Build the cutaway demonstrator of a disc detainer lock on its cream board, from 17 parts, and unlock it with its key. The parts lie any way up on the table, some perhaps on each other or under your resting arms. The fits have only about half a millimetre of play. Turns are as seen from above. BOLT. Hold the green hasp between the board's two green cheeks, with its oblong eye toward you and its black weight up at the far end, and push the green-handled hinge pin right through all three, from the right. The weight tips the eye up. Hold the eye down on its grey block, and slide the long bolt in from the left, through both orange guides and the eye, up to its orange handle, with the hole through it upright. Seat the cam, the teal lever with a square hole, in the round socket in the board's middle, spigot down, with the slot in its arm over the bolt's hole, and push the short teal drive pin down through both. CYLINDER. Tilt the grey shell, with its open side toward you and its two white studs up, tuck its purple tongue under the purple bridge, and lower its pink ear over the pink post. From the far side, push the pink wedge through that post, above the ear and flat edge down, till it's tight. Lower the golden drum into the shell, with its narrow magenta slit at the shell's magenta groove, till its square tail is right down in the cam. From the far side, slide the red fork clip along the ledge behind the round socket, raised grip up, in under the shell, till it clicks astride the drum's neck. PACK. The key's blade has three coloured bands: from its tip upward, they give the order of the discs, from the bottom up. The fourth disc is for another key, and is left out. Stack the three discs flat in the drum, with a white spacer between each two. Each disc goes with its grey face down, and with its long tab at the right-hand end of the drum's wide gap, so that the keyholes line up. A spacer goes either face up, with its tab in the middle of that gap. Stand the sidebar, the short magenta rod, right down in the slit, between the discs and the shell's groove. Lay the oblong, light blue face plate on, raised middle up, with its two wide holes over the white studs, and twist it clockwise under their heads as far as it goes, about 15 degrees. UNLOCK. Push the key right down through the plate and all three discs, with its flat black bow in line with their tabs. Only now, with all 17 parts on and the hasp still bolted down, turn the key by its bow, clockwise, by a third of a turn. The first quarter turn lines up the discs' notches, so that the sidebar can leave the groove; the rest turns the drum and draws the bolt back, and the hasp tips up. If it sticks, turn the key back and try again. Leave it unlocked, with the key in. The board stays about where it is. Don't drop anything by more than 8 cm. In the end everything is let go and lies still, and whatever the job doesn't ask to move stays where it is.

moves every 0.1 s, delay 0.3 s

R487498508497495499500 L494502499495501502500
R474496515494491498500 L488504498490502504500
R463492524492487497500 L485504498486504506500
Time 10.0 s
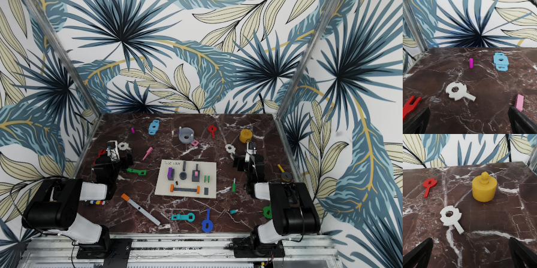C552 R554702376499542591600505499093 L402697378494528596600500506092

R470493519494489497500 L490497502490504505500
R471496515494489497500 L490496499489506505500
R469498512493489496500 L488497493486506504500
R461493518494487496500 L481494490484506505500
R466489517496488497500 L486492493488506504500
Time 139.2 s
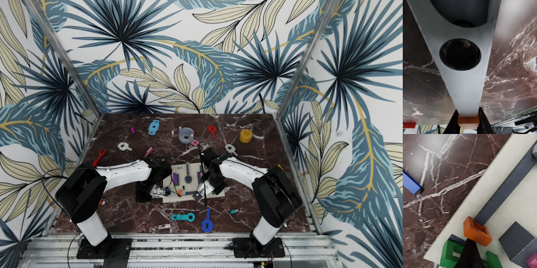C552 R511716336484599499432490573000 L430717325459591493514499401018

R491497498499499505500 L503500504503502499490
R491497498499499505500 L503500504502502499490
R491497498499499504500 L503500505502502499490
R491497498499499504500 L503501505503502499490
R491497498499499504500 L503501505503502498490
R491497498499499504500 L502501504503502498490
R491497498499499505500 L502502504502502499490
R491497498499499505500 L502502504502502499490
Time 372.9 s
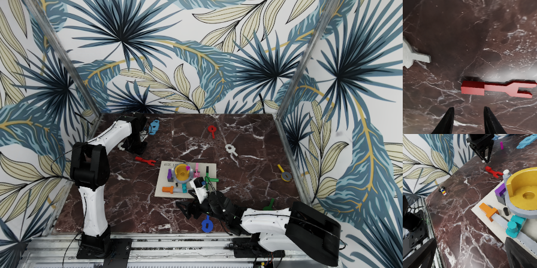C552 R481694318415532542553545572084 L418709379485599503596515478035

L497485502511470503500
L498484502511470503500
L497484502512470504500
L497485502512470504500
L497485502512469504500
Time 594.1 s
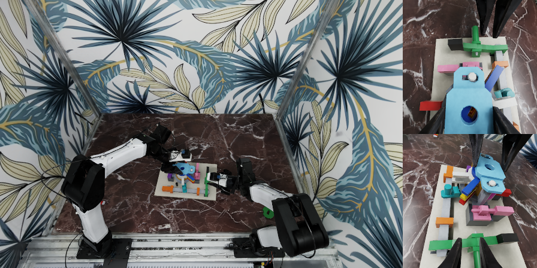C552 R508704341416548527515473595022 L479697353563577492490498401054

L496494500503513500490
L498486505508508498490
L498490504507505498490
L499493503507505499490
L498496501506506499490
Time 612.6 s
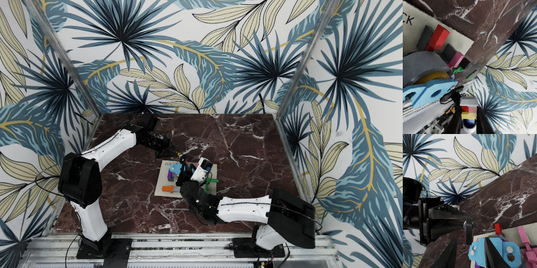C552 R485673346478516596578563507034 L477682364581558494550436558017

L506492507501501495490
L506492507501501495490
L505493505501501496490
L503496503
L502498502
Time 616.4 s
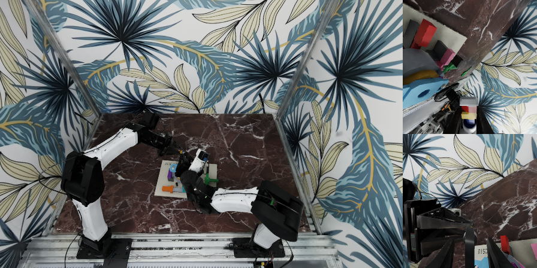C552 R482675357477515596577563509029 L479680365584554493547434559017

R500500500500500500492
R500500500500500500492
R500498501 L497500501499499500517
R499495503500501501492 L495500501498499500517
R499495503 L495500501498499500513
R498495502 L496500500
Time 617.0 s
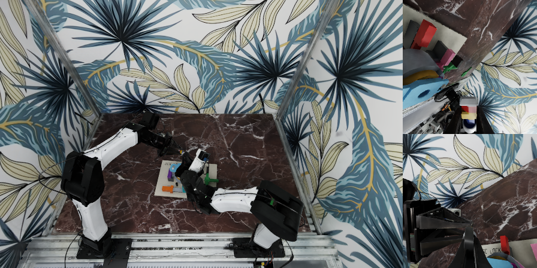C552 R482675357477515596577563509009 L479680365584554493547434559018

R498493502 L497501499
R498492502 L497501499
R498492501499497499492 L485493498499500501500
R497492499497494495492 L474484497501500501500
R496492498495491493492 L465476495
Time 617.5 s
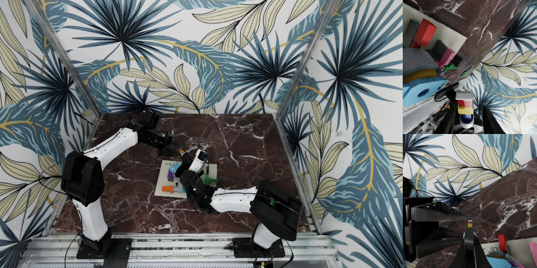C552 R482676357477516596578562508009 L479680365584554493547434559032

R496487498496491495492 L470476492502502500500
R495484497496489494492 L476484477503504506500
R494486496495487491492 L479494464503505511500
R494486496494486490492 L480502459503505515500
R494485496494486490492 L476509455503505518500
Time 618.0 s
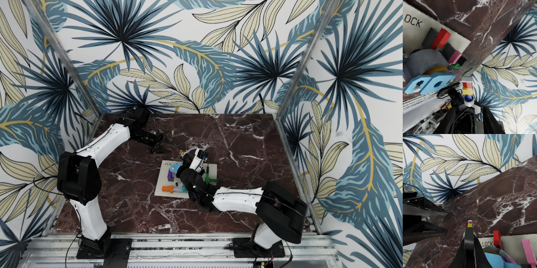C552 R483677356474524594583555509009 L469677367582556494547437561032

R495486495494486490492 L475514455503505520500
R495487494493485489492 L473516453503505521500
R496488495495488492492 L479512464503504517500
R496487494495488493492 L478510464503504516500
R497487494495488492492 L476511462504505516500
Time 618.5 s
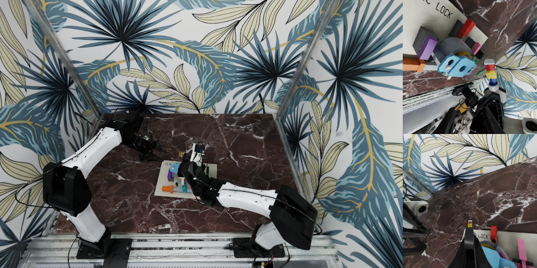C552 R482676356466536587588544516009 L461676354573568493559443557032

R497484495495487492492 L474512457504505517500
R497482496496489494492 L477509462503505515500
R496484494494486492492 L484506476503504511500
R496488493492484488492 L490507486501503508500
R496488494490481486492 L493508491500502506500
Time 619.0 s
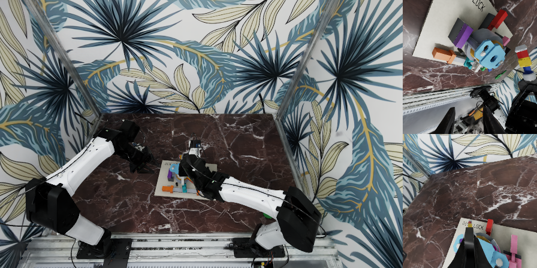C552 R482675355461548579591534524009 L454679341560580493570452552032

R496491493489480484492 L495507492500502504500
R497498490487479481492 L495507492500502504500
R498502487486478480492 L496506492500502503500
R499503486486478480492 L497504493500501503500
R501503486486478480492 L498500496
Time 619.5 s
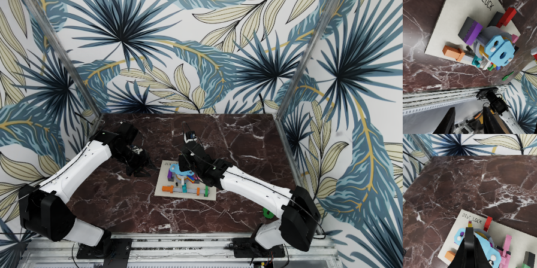C552 R481670355458561567590523536009 L452679338556583493573455551032

R502504486486478480492 L499499498
R503504485485478480492
R504504484485478480492
R505504484485478480492
R501503487486479482492
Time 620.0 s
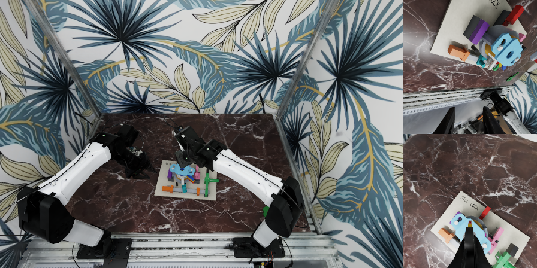C552 R479670354462580547583508555009 L451680336553584493575457550032

R498503490488482485492
R498502491490486489492
R503506489493491493492
R505507488494494496492
R504507489495497499492
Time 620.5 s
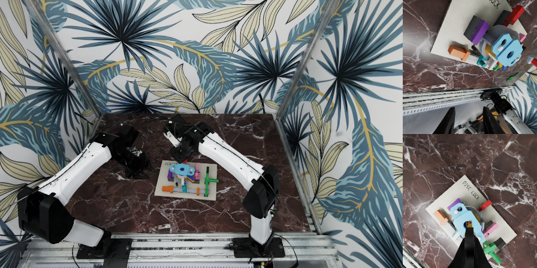C552 R477671355472592529570498572009 L451680336553585493575457550032

R503509491496498500492
R502509492496498501492
R500506494498498502492
R499500496499499503492
R499496496499499504492
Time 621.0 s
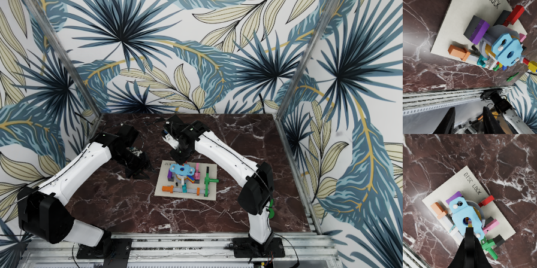C552 R478675353477594524566497575009 L451680336553585493576457550032

R499493496500499504492
R500492495499499504492
R500492495499499503492
R500490495499499503492
R501491495500499503492
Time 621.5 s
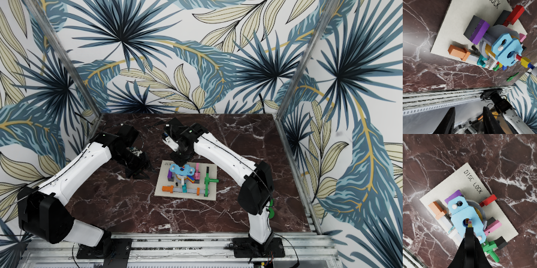C552 R478678353478595523566497575009 L451680336553585493576457550032

R501492496
R502494497
hold
R501503500
R500504500
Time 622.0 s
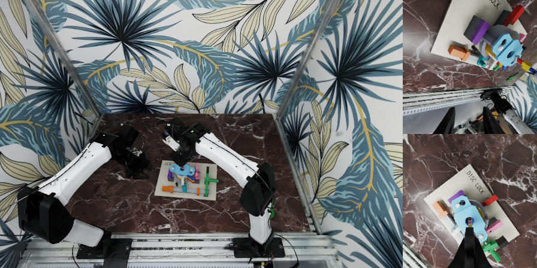C552 R478676352474594523565499576009 L451680336553585493576457550032

R500504500
R500504500
R500504500
R500504500
R500504500
R500503500
R500503500
R500503500
R500503500
R500503500
R500503500
R500502500
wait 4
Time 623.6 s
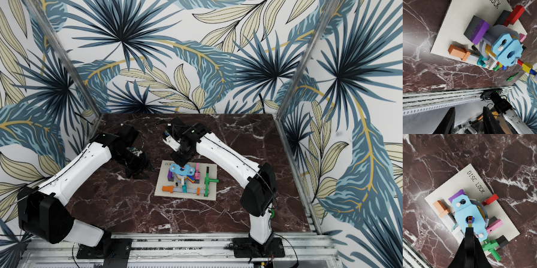C552 R478676352475594522565500576009 L451680336553585493575457550032

R499503501501500501492
R498505502501500502492
R497506502502500504492
R496499504503501505492
R496497504503501505492
R495497504502500504492
R496497504502500503492
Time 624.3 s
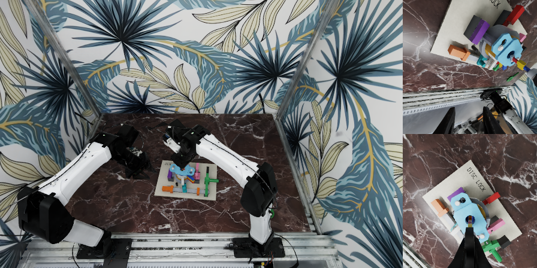C552 R479679351475595521565500576009 L451680336553585493575457550032

R496497504502500503492
R497497503502500503492
R498496502
R498495502
R499494501
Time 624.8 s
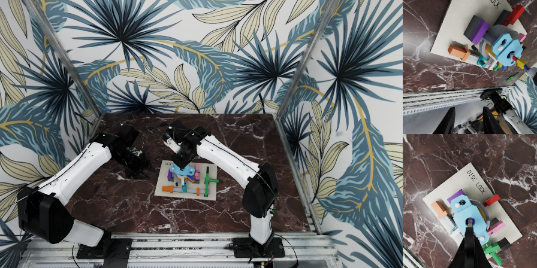C552 R478679352474594523565500576009 L451680336553584493575457550032

R500494500
R500495500
R500495499
R501495500
R501495500
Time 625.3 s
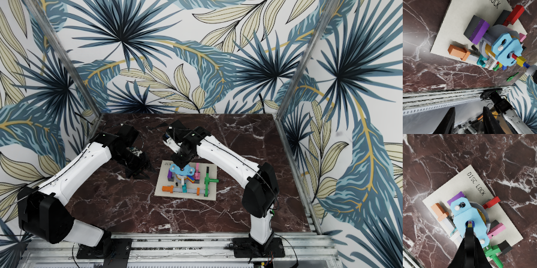C552 R478679352473593523565500576009 L451680336553584493575457550032

R500495500
R500496500
R500497500
R500498500
R500498500
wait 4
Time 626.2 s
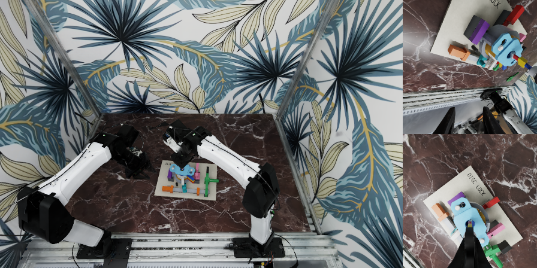C552 R478678352472593524565500576009 L451680336553584493575457550032

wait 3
R499501500500501501492
R499503500
R499505501
R499508501
R499511500
R500515500
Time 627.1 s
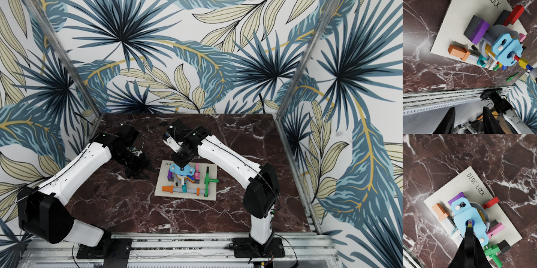C552 R478678352472593524565500576009 L451680336553584493575457550032

R499516500
R499516501
R499516501
R498513501
R498513501
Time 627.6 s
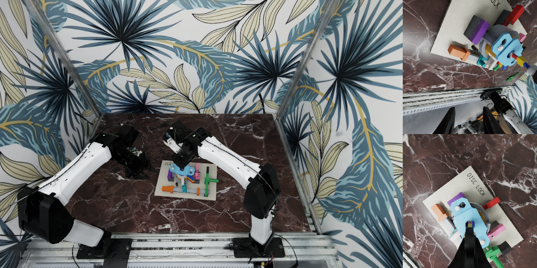C552 R478680352472593524565500576009 L451680336553584493575457550032

R498513501
R498515501
R498516501
R499516501
R498515502
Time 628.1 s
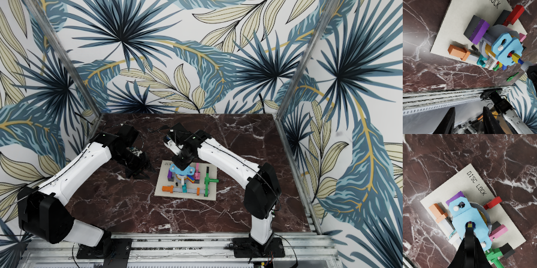C552 R478683352472593524565500576009 L451680336553584493575457550032

R498515501500500500492
R498515501
R499516501
R499518501
R499518501499501499492
